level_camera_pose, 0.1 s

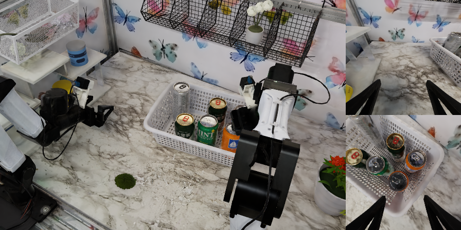R 213 658 658, -13 85 50, 97 0 25, 80. L -242 723 823, 56 26 79, 82 -4 -57, 93. Camera 823, 0 69 73, 100 0 0
R553664414487585550597500525080 L439681456556526579582496443093

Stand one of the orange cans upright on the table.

R550665415484589543594501533080
